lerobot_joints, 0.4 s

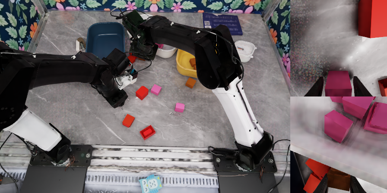R joints 43 140 117 -46 11 56, 430 50 31, 38 10 -92, -23 -95 -20, 34. L joints -36 89 44 -35 2 9, 216 139 20, 11 -12 -99, -72 -69 0, 51. Camera -133 20 693, 48 2 -88, 3 -100 0
{"right_j1.pos": 43.2, "right_j2.pos": 139.8, "right_j3.pos": 117.5, "right_j4.pos": -46.0, "right_j5.pos": 11.1, "right_j6.pos": 56.5, "right_grip.pos": 36, "left_j1.pos": -36.0, "left_j2.pos": 88.5, "left_j3.pos": 44.1, "left_j4.pos": -35.4, "left_j5.pos": 1.7, "left_j6.pos": 9.1, "left_grip.pos": 53}

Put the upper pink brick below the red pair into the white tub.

{"right_j1.pos": 43.2, "right_j2.pos": 139.9, "right_j3.pos": 117.6, "right_j4.pos": -46.4, "right_j5.pos": 10.8, "right_j6.pos": 56.7, "right_grip.pos": 20, "left_j1.pos": -36.0, "left_j2.pos": 88.5, "left_j3.pos": 44.0, "left_j4.pos": -34.8, "left_j5.pos": 1.7, "left_j6.pos": 8.7, "left_grip.pos": 20}
